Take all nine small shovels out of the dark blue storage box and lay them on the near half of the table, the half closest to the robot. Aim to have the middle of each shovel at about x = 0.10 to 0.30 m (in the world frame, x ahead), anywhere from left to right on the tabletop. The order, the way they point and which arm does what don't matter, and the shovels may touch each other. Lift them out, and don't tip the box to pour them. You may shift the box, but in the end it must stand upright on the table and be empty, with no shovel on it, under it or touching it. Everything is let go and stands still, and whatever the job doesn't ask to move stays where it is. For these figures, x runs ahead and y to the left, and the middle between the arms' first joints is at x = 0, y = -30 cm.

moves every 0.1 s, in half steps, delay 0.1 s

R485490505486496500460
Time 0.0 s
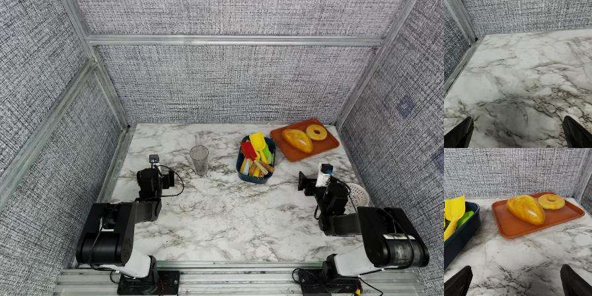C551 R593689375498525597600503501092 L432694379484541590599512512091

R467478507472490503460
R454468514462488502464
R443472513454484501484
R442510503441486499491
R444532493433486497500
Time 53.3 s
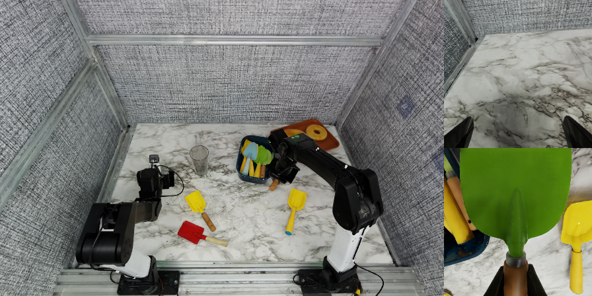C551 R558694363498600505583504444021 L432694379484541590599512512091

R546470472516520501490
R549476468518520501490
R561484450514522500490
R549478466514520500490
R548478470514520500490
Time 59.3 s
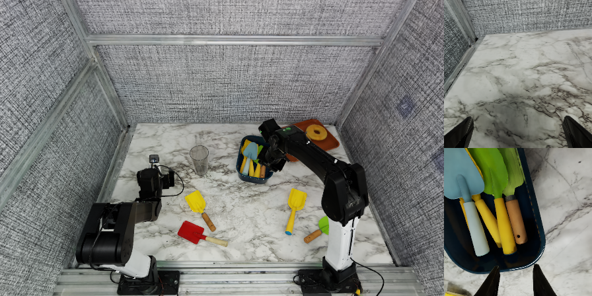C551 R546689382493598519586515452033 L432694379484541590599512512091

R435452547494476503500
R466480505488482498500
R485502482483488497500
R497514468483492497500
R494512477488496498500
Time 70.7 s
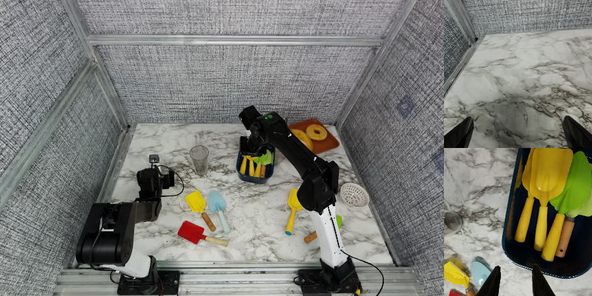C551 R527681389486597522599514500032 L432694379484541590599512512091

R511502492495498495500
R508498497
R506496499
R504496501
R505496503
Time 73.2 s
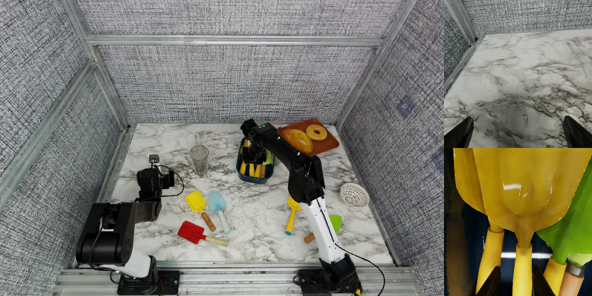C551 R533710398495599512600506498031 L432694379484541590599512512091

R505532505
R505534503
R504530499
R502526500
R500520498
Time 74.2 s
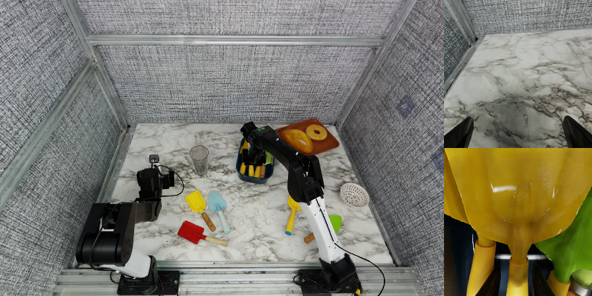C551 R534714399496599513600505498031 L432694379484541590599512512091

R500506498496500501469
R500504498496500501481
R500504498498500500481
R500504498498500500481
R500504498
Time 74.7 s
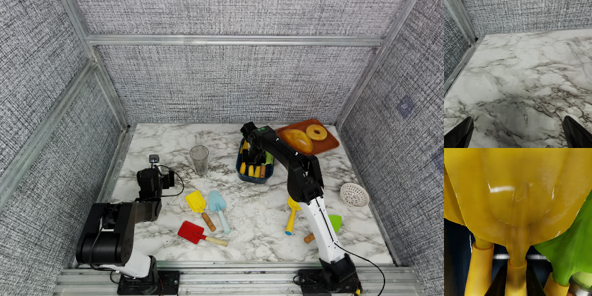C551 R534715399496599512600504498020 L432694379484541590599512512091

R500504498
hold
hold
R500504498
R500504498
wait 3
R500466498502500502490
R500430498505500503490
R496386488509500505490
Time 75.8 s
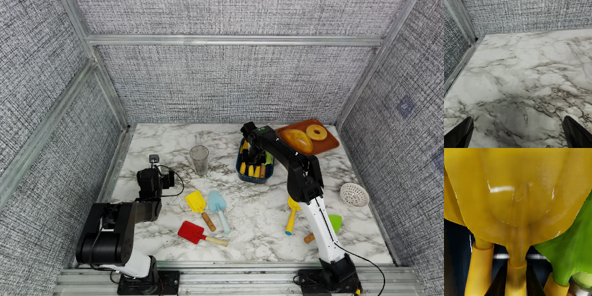C551 R534715399496599512600505497020 L432694379484541590599512512091

R493346485517498507490
R486334452513498504490
R489346459513498504490
R480342436511498504490
R475376419502496502490
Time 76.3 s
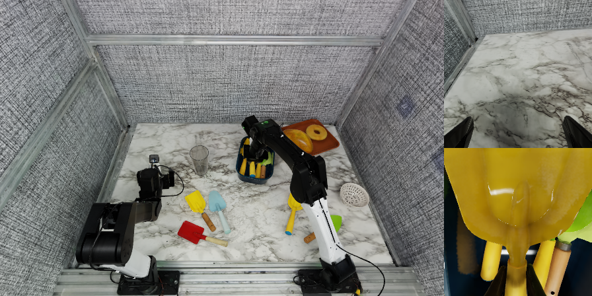C551 R534701395494599511600506498020 L432694379484541590599512512091

R474400399496496499490
R475416393493496497490
R487430421
R490436425502500502490
R490438423505500503490
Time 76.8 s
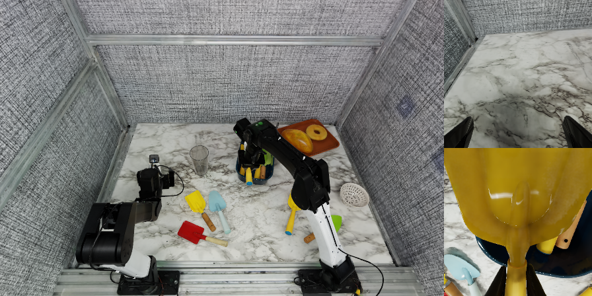C551 R528694379497600503600503503020 L432694379484541590599512512091

R484438413507500505490
R476434439513500508490
R472436440514498510490
R474442437514498510490
R477446423511498508490
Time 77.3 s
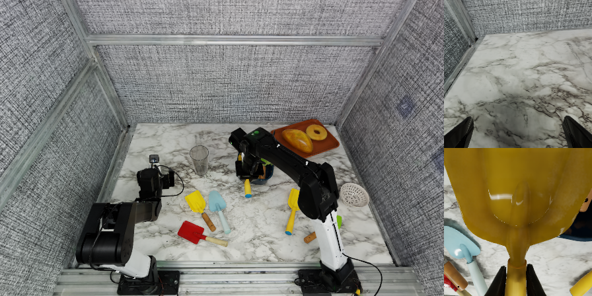C551 R525693364498600498600502505020 L432694379484541590599512512091

R480444438511500508490
R476448441511500508490
R480458438511500508490
R481468422509500507490
R484462438511500508490
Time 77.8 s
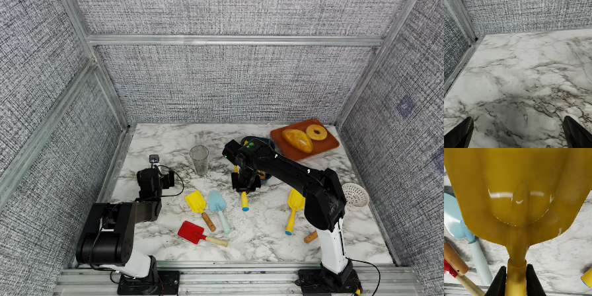C551 R521694350499600495600502508020 L432694379484541590599512512091

R480476451512500510490
R483494460512500510490
R484514452509500509490
R484500466510500511490
R481506485512500512490
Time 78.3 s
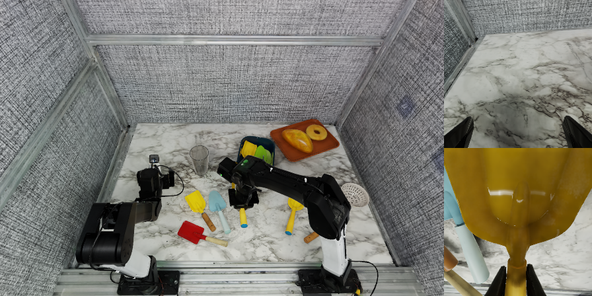C551 R519702337501600492599499510020 L432694379484541590599512512091

R484514503515502516490
R488526504514502514490
R491526508512502512490
R484520513514500512490
R482512515514500510490
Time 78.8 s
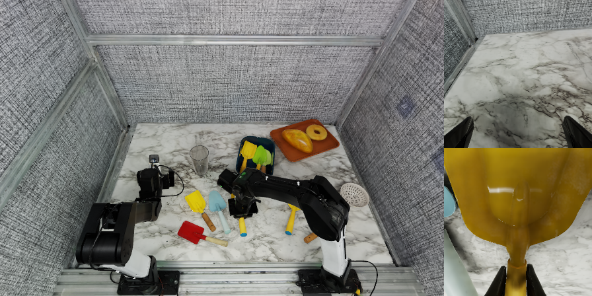C551 R519712334499600492599502511020 L432694379484541590599512512091

R487510510511500508490
R493500507509500505514
R495490505509500505512
R497490505509500503511
R498488502507500503500
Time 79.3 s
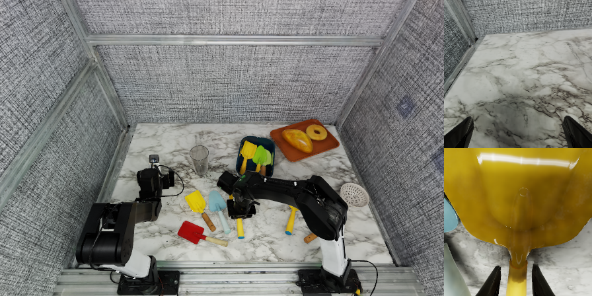C551 R517715336496600495599505511031 L432694379484541590599512512091

R500486500506500501500
R502486500506500501500
R501444504507502503500
R499402508507504505500
R503380544511510508500
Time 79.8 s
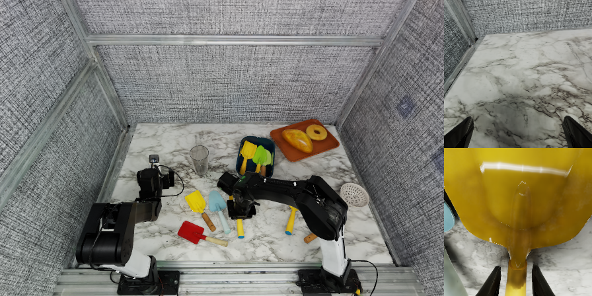C551 R518715335497600494599504511031 L432694379484541590599512512091

R505372578516516514500
R515408595516518512500
R528444599513520508500
R527468591513514504500
R521476590513510504500
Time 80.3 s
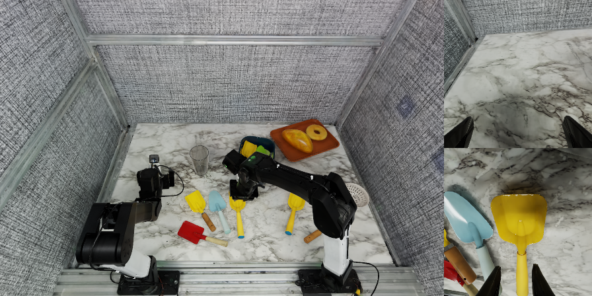C551 R518699350488599503599512500031 L432694379484541590599512512091

R515480595513510504500
R515480595513510504500
R515470595515510504500
R515460593515510504500
R516456589515510504500
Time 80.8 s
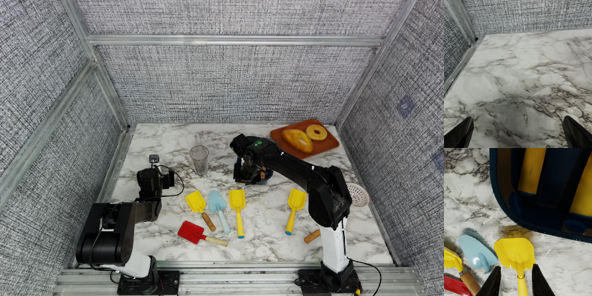C551 R520695366484598510598517493031 L432694379484541590599512512091

R520444598515512504500
R523434604515514504500
R524436599515514504500
R525444581512512500500
R523470543506508497500
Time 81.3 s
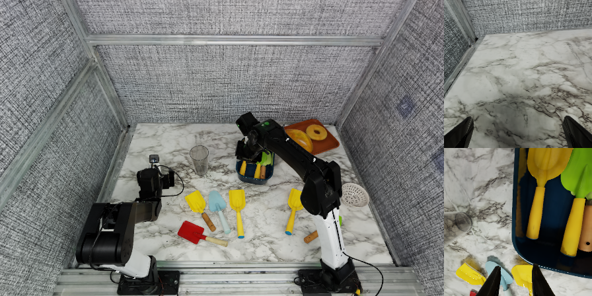C551 R522684387479595522596525485031 L432694379484541590599512512091

R517488518501504494500
R514500502499500494500
R513498504
R509496509
R508494511
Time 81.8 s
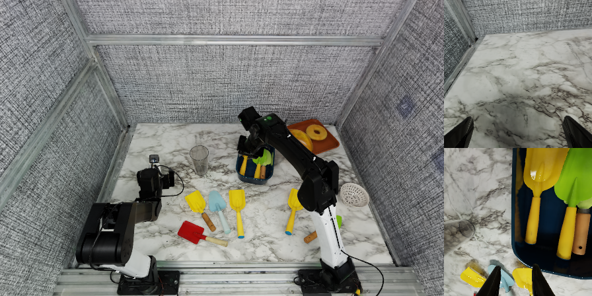C551 R523682389480595522596524483031 L432694379484541590599512512091

R508494511
R506494509
R505498507
R503500504
hold
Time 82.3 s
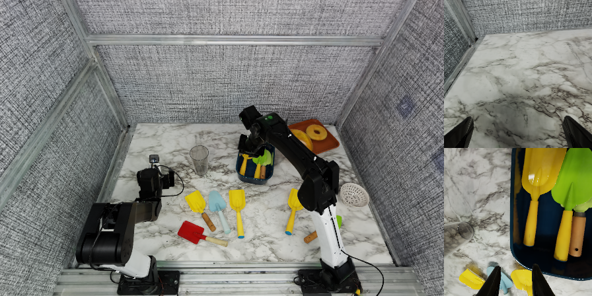C551 R524681390481595524596523484031 L432694379484541590599512512091

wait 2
R504528510497502496500
R507556519495504495500
R513580528492506491500
R510564525495504493500
R508566523495504493500
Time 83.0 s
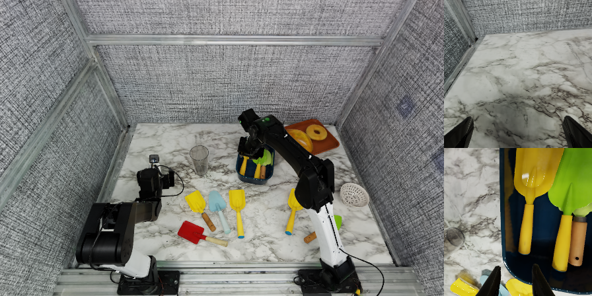C551 R526690392485597520596519482031 L432694379484541590599512512091

R504562526497504494500
R503564530497504494500
R504556526
R504552522
R499540516500502498500
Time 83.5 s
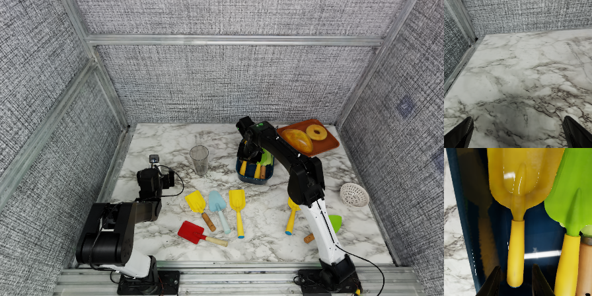C551 R527704396490598515597513479031 L432694379484541590599512512091

R496538515
R497542509
R497536507
R497526507
R499526504500500498500
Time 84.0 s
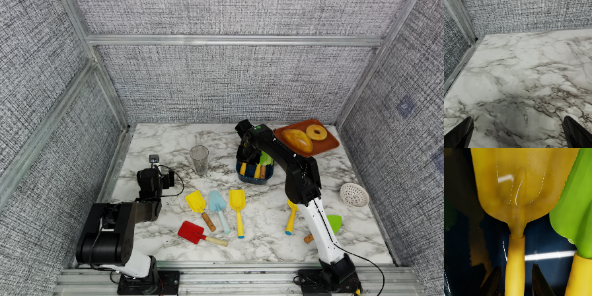C551 R527710399491598516597513478031 L432694379484541590599512512091

R502528500
R502530498
R500526500
R498524502
R500520500
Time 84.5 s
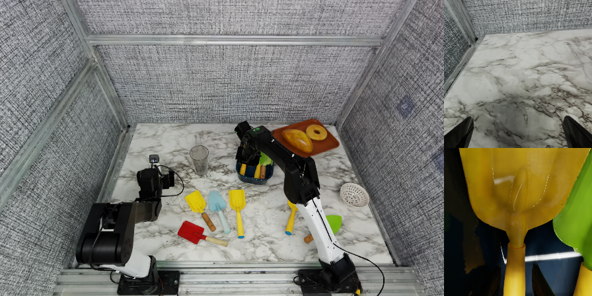C551 R527713399492598516597512478031 L432694379484541590599512512091

R500520498
R499516496
R499516496
R499514496
R499514496
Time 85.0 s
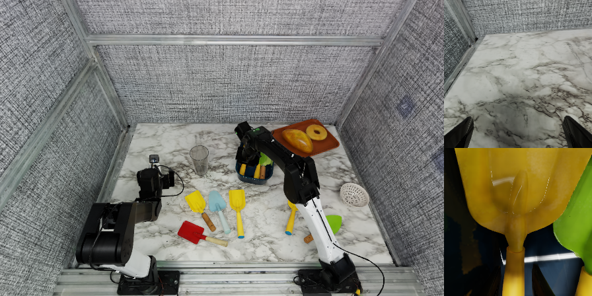C551 R527713400492598516597512478031 L432694379484541590599512512091

R499512496498502500469
R499510496498502500469
R499506496498500500480
R499506496498500500480
R499506496498500500480
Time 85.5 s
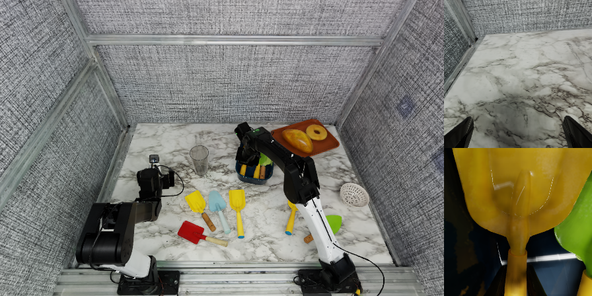C551 R527714400492598516597512478020 L432694379484541590599512512091

R499506496
R499506496
R499506496
R499506496
R499506496
R499506496
R499506496
R499506496
R499468496
R499430496502500502490
R498386490509498507490
R497348484516496512490
R501356455508496509490
R501364433501496504490
R502390415490496500490
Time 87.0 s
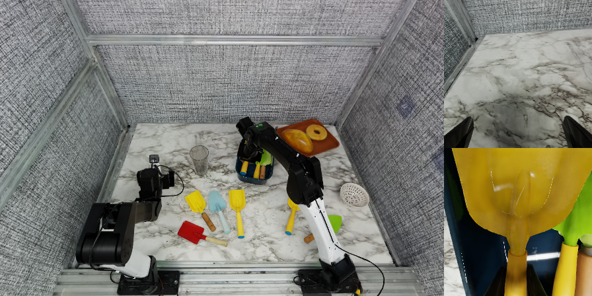C551 R528703397491598517597512478020 L432694379484541590599512512091

R500428425490496500490
R500452415490496500490
R503458406494498503490
R501448405501498508490
R490436437510498513490
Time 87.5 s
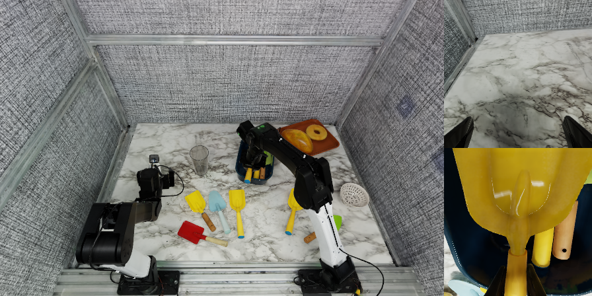C551 R531699381496600506598505480020 L432694379484541590599512512091

R483440442512498514490
R484448440512498514490
R491454420508498511490
R488450439508500511490
R485448444510500513490
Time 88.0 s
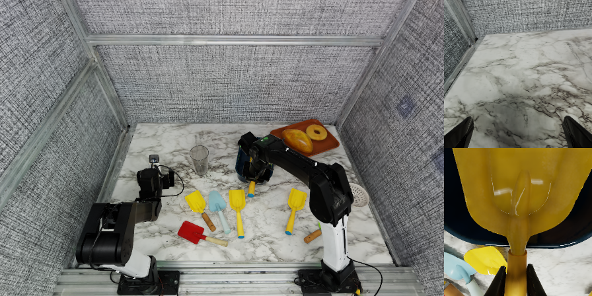C551 R532697365496600505598505482020 L432694379484541590599512512091

R488454437510500513490
R495460418506500511490
R491456435506500511490
R490456439508500513490
R491460435508500513490
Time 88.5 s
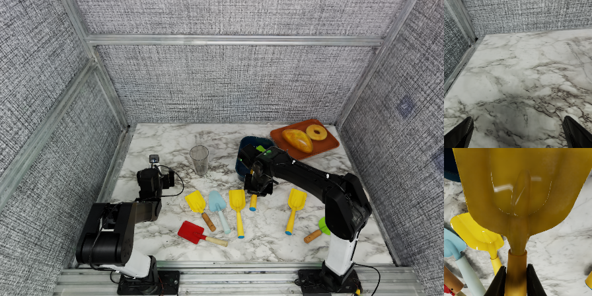C551 R532696351495600505598506484020 L432694379484541590599512512091

R496464415506500511490
R493462434506500509490
R492474440504500512490
R496490438504502510490
R501506421501500508490
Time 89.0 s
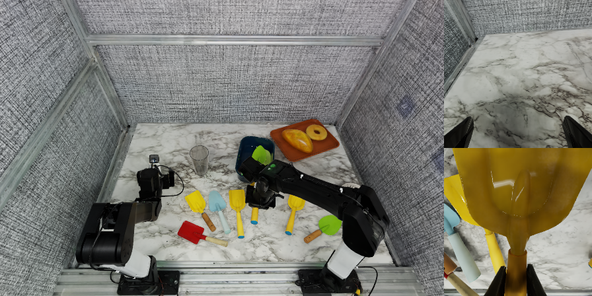C551 R533696338493600506599508485020 L432694379484541590599512512091

R495492442504500510490
R488508474506502511490
R485528496506502513490
R489546496504502512490
R486544498504500512490
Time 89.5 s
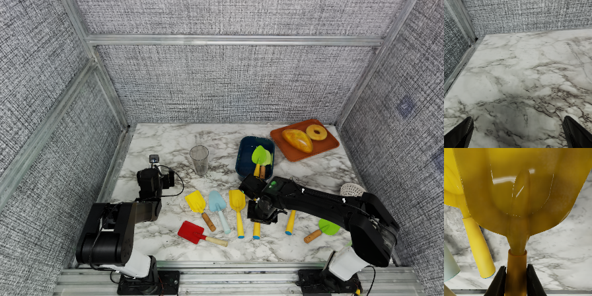C551 R535704328494600504599507486020 L432694379484541590599512512091

R478538504504500512490
R475528508504500512490
R479518505504500510490
R481502505504500510514
R482492503503500508513
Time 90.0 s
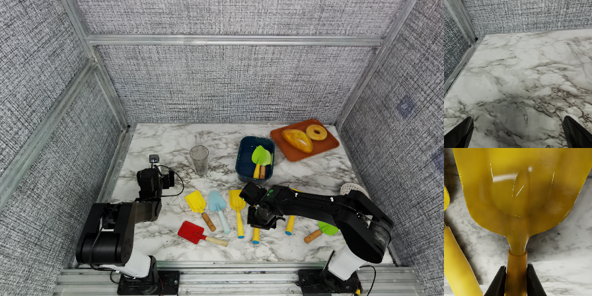C551 R535713327492600504599508486021 L432694379484541590599512512091

R486488500501500508511
R489488498
R491488495
R493488495
R494452503
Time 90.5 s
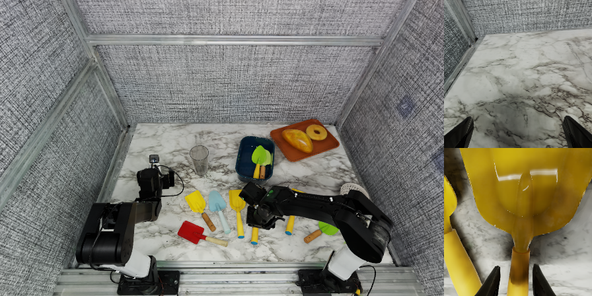C551 R533714328490599505598510486032 L432694379484541590599512512091

R496414511500500502500
R500404540504502501500
R507414566506502501500
R521442569504502497500
R528470572499502492500
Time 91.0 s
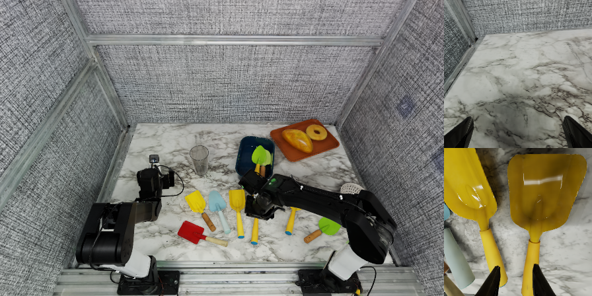C551 R531701335487599508598514484032 L432694379484541590599512512091

R526488575498500490500
R523496577499498492500
R521484580501498494500
R518472584503498495500
R515468581
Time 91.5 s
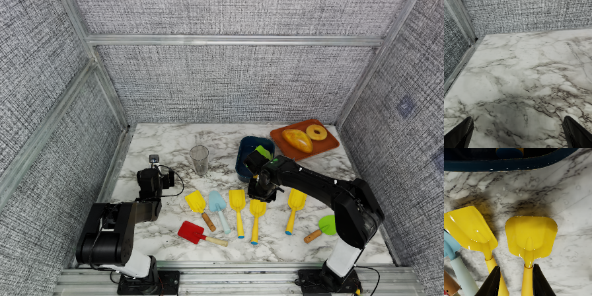C551 R535699350490599508597511480032 L432694379484541590599512512091

R520456588503500493500
R526446595501502492500
R528434601501502492500
R532430600500502490500
R535442577498500488500
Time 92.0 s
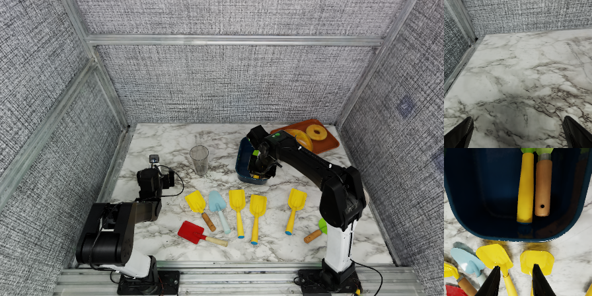C551 R536688372489599513596513477032 L432694379484541590599512512091

R534456559494500487500
R532480523492498487500
R529496501490498489500
R524504488492498489500
R519504493495498493500
